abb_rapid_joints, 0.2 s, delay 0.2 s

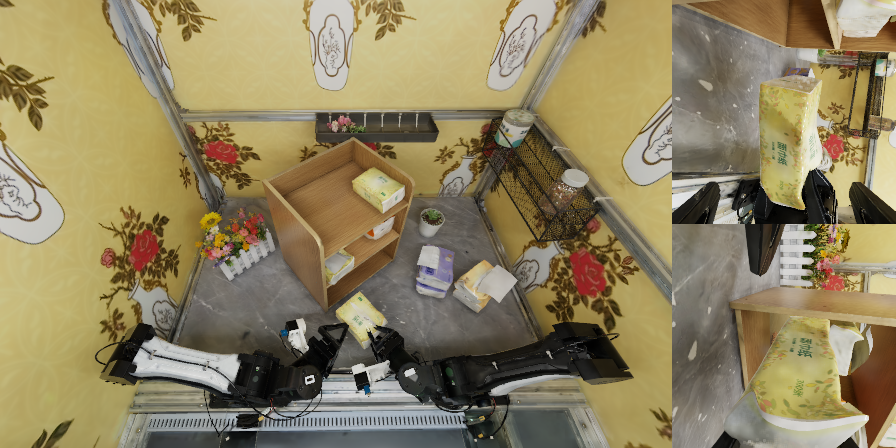R joints 94 60 17 17 54 -70, 116 -30 149, 76 60 -25, 19 17 97, 44. L joints -99 44 24 -13 -48 -118, 92 53 172, 66 -65 -37, 29 -24 93, 89. Camera -128 58 902, 63 0 -77, -1 -100 -1
T_ROB_R: MoveAbsJ [94.5,59.5,16.8,16.8,53.6,-69.6], vmax, fine, tool0;
T_ROB_R: g_MoveTo 43.9;
T_ROB_L: MoveAbsJ [-98.8,43.6,23.8,-13.5,-47.9,-117.8], vmax, fine, tool0;
T_ROB_L: g_MoveTo 88.8;

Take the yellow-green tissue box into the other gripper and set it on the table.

T_ROB_R: MoveAbsJ [94.5,59.8,16.8,17.1,54.3,-69.6], vmax, fine, tool0;
T_ROB_R: g_MoveTo 0.0;
T_ROB_L: MoveAbsJ [-98.6,43.5,22.7,-13.6,-48.6,-117.1], vmax, fine, tool0;
